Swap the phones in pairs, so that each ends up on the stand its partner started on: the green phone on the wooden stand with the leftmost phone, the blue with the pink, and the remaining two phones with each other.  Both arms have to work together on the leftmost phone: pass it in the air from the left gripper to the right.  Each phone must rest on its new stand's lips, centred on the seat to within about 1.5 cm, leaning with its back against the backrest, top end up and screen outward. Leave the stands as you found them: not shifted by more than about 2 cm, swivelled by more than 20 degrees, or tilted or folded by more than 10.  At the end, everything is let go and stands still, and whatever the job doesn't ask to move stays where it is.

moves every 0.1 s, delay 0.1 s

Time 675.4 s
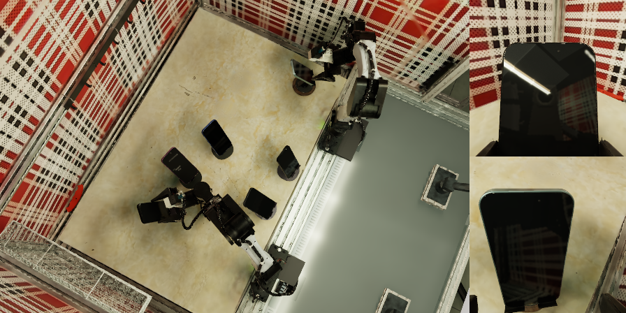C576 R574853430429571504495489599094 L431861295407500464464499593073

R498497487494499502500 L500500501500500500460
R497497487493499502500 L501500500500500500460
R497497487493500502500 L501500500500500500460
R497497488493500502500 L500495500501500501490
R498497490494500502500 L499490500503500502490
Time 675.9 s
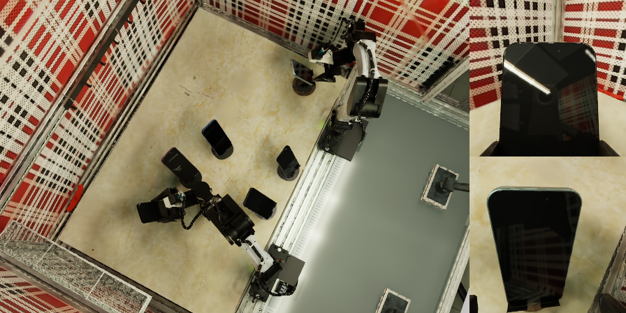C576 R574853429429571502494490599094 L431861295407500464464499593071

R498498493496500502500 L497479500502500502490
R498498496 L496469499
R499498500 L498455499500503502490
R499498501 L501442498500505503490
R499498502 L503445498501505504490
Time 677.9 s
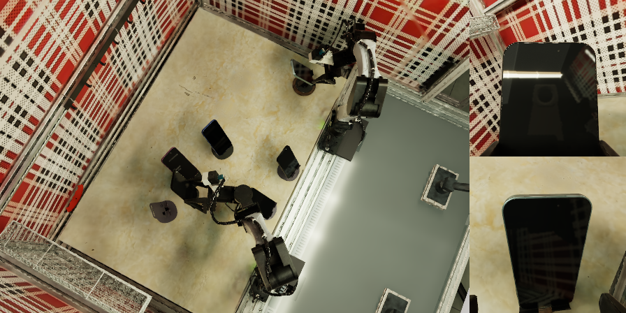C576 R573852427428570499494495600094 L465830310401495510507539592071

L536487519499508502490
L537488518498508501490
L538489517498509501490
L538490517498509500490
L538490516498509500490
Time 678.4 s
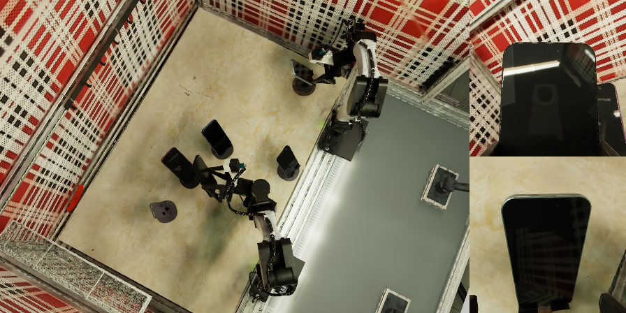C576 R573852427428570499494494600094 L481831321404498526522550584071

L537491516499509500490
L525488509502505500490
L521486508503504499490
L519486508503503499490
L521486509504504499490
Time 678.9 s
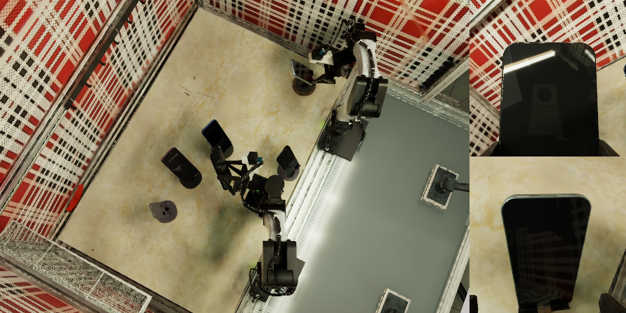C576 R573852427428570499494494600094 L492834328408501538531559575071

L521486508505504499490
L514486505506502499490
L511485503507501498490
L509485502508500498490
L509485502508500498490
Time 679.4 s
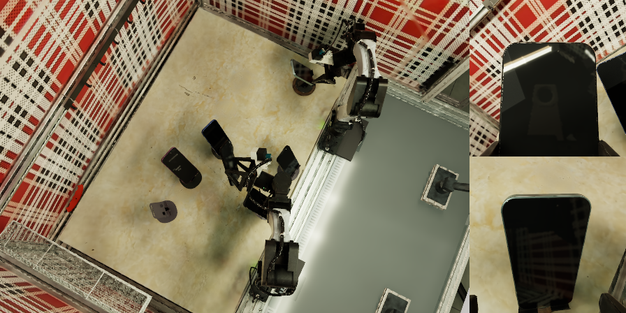C576 R573852427428570499494494600094 L498834331410503544537562569071

L509484502509500498490
L508484502509500498490
L509484502509500498490
L507485501509500498490
L504485500509499498490
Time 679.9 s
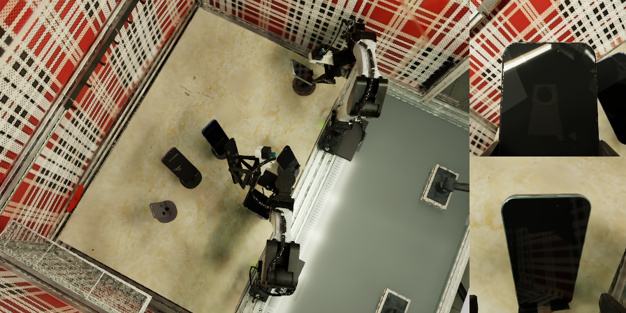C576 R573852427428570499494494600094 L502833333412503547539562568071

L502486499509498498490
L501486499509498498490
L501486499509498498490
L501486498509498498490
L501487498509498498490
L500489498508498498490
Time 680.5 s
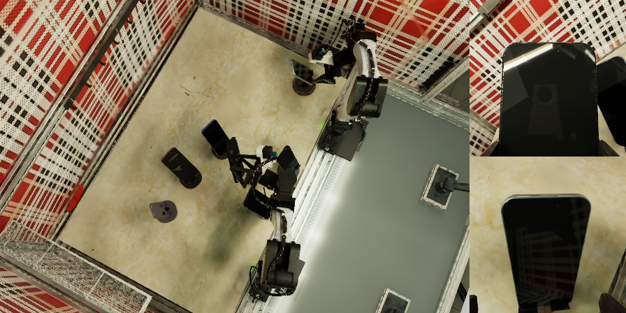C576 R573852427428570499494494600094 L502832333412503547539560570071

L500491498506499499490
L499494499504500499490
L500496499
L500497499
hold
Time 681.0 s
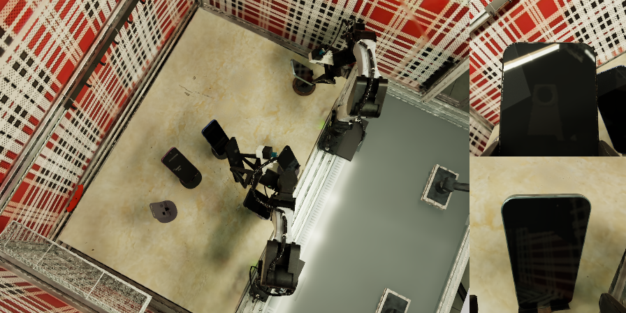C576 R573852427428570499494494600094 L502830333411501546539556573071

hold
L500502501
L500503501
L500503501
L500502500
L500502500
L500503500
L500502500
R493493499498498497500 L500502500
R487487499496497495500 L500502500
R479489503494496494500
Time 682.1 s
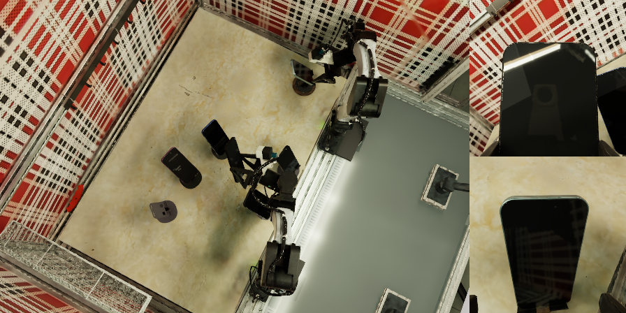C576 R572850428429570499491493599094 L502830332411501546539556574071

R476498504491498493500
R479511503491501494500
R482517504494503495500
R487518504498504496500
R489520500498503497500
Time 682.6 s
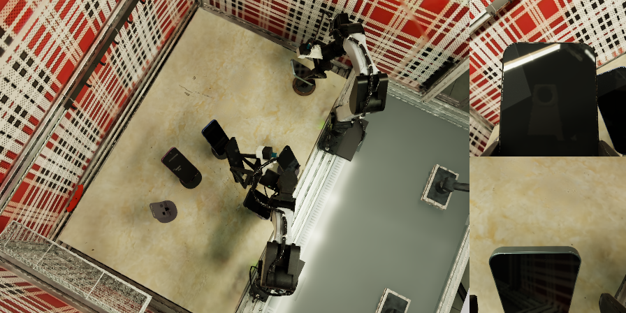C576 R562850429431572492487499599094 L502830333411501546539556573071

R493518498498502497500
R495514496499501497500
R498510497499501497500
R499508497
R501507498
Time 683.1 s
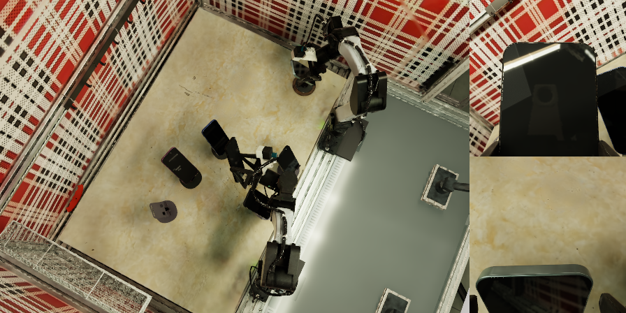C576 R560853428432573490488502599094 L502830333411501546539556573071

R501507498
R502507497
R502507497
R501505497
R501502499
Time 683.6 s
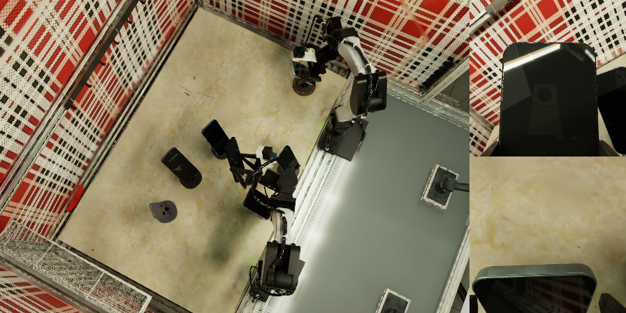C576 R560855427433574490488503599094 L502830333411501546539556573071

R500500500501500499460
R500500500501500500460
R500500500500500500460
R500500500500500500460
R500500500500500500460
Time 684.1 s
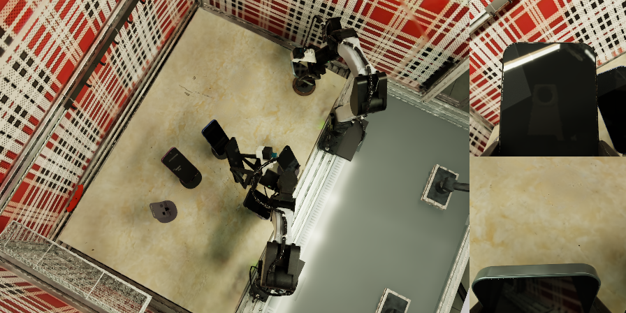C576 R560855427434574491489502599071 L502830332411501546539556573071

R500500500500500500460
R497494500501500502490
R494489500
R492477499
R491466498499501502490
R490456497497506497490
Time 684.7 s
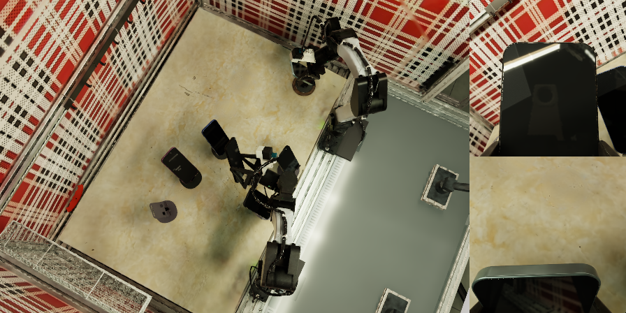C576 R559852427434575491488502599071 L502830332411501546539556573071

R489454492493511491490
R487462485492516486490
R487472482491520483490
R489482481492524481490
R490486484493527481490
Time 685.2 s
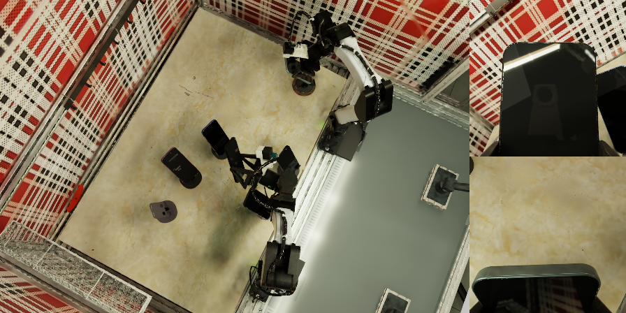C576 R552840421447584492500509600071 L502830332411501546539556573071

R489488487494527481490
R488489488495527481490
R485494488495526482490
R482501488495526482490
R479509486494526483490
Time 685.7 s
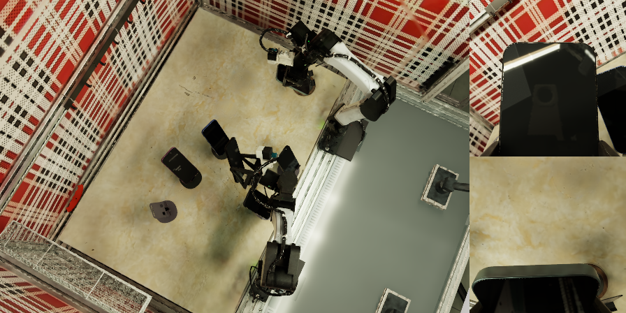C576 R545838411468595495524513596071 L502830332411501546539556573071

R476511484495527484490
R482506492498522490490
R482508491499521492490
R481511489500520493490
R479512488500518494490
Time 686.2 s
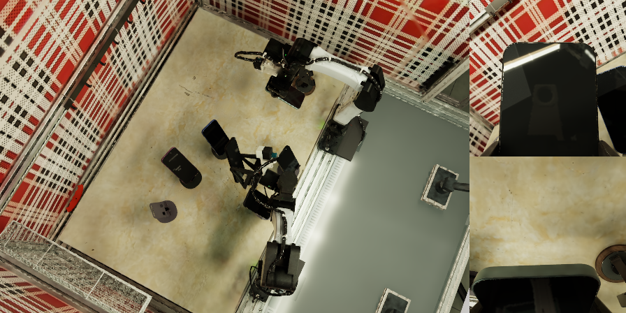C576 R539845402486599495547511588071 L502830332411501546539556573071

R476519485499517494490
R476522486499518494490
R476526485498518494490
R477531482498517493490
R478533482497517493490
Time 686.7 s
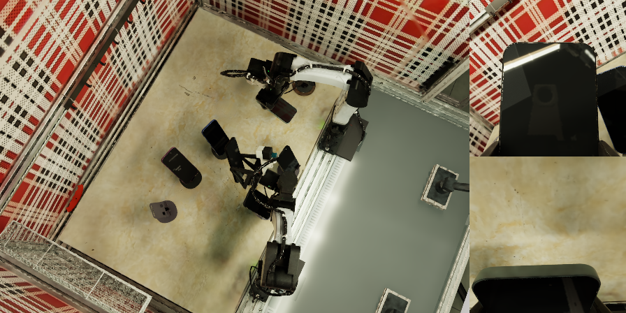C576 R533853394496600494560508579071 L502830332411501546539556573071

R478534480497517493490
R477535480497516494490
R476536480498515494490
R476536479497513495490
R482526485498510497490
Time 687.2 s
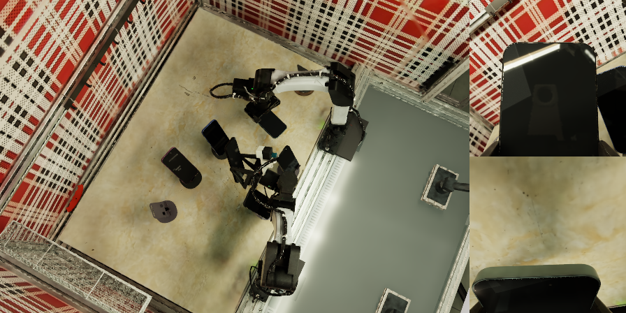C576 R526867386506599491573502568071 L502830332411501546539556573071

R484528490498507499490
R487532493499504500490
R489533494
R494537495499500499490
R495535498499499500490
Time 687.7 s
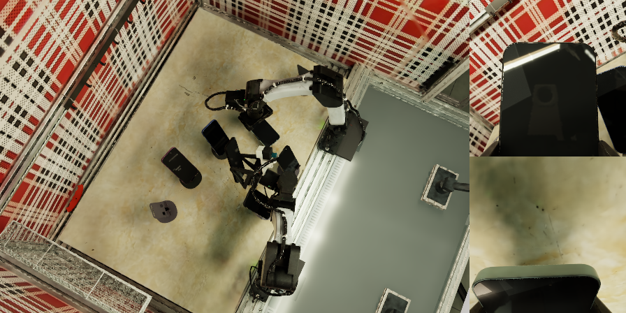C576 R522879382508599490577500564071 L502830332411501546539556573071

R500531499499499499490
R502528499499499497490
R501518499
R499510499
R499505499
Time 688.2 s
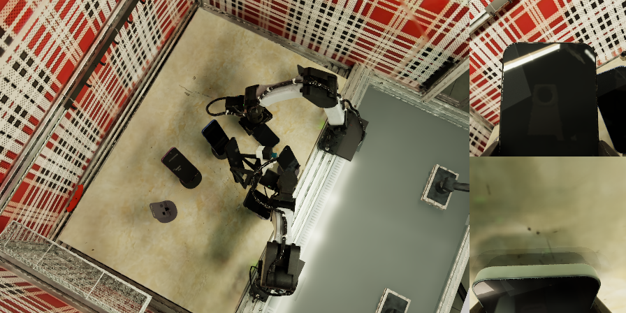C576 R523888382511599490577498564071 L502830332411501546539556573071

R499504499
R500504499499499499524
R501503499499500499524
R500502499499500499521
hold
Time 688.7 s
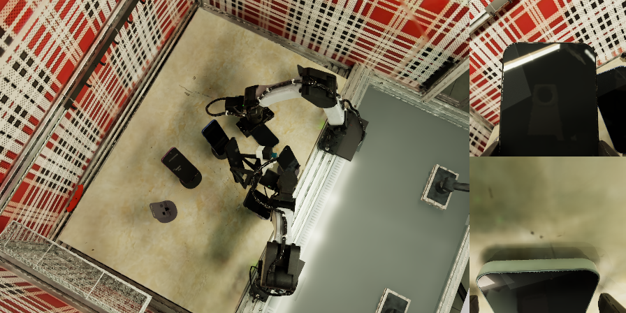C576 R523889381510599489577499564093 L502830332411501546539556573071

hold
hold
R499493501
R499486501
R500473502
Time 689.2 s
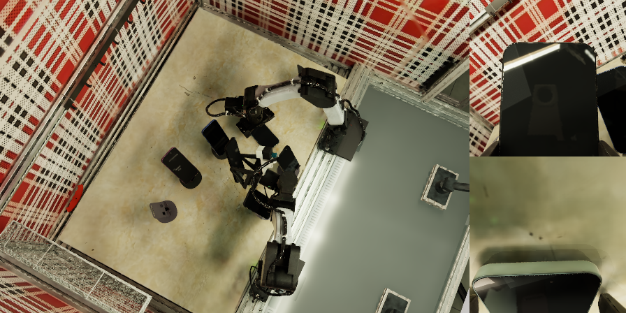C576 R523889381512599489577498564093 L502830332411501546539556573071

R500462502500500500500
R501453496498499503500
R502447489497499506500
R504449486497499507500
R502450480496498509500
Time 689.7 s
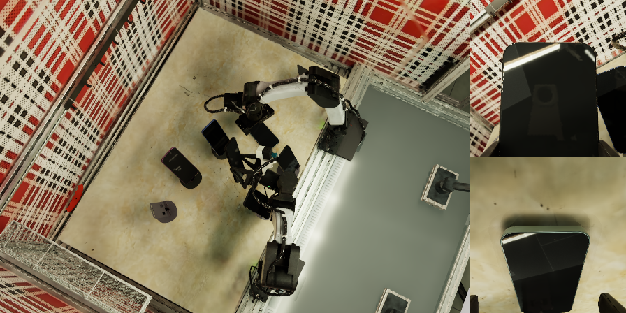C576 R522876379509599487576501565093 L502830332411501546539556573071

R500452477496497510500
R499451475495497512500
R499461482496499510500
R498458484496500510500
R498456486497500510500
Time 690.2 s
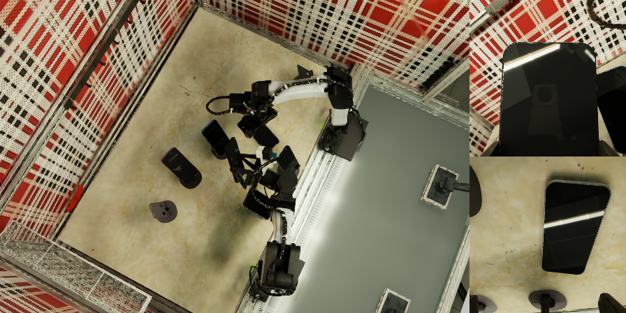C576 R522864372500599483572511568093 L502830332411501546539556573071

R497449483497499512500
R498457487497499511500
R499455488497500511500
R500455488496500512500
R498449485496500514500
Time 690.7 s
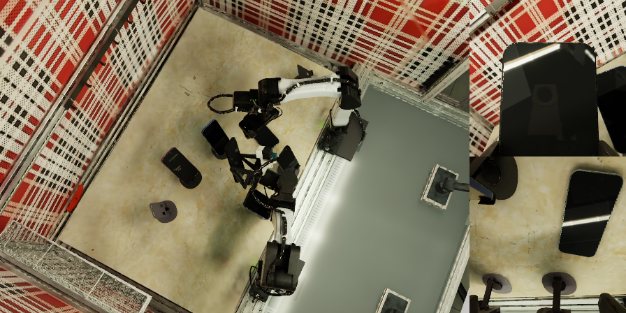C576 R521851367492598480569520570093 L502830332411501546539556573071

R499456487496500512500
R498454487496500513500
R497454487495500513500
R496448484495499514500
R497455487496500513500
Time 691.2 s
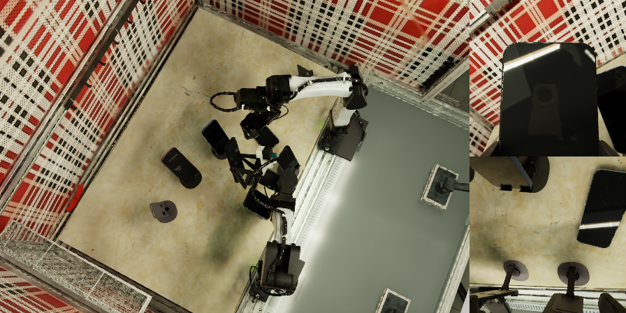C576 R519836362480595476564532570093 L502830332411501546539556573071

R497455484496499513500
R497456480495498513500
R493451476495497514500
R494460481495498512500
R496467480496497509500
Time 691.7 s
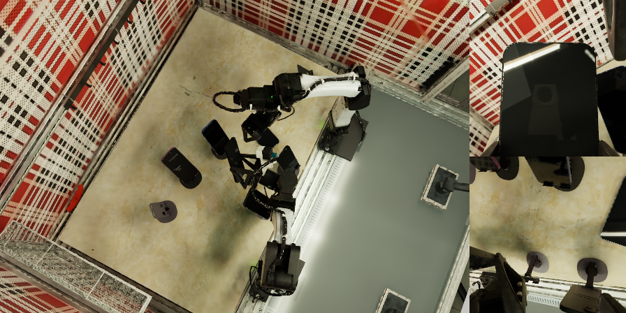C576 R516821354467590471555543571093 L502830332411501546539556573071

R498476480497497506500
R497476477497496506500
R496478479497496507500
R496482485497498506500
R497484488497498505500
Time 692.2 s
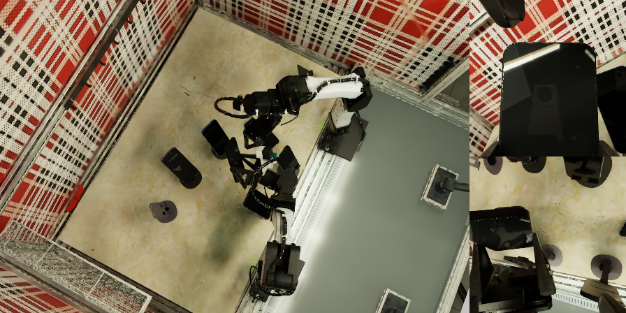C576 R516816347466588467549546574093 L502830332411501546539556573071

R497485489497498505500
R498486489498498505500
R498487489498498505500
R498487489498498505500
R497487490498498505500
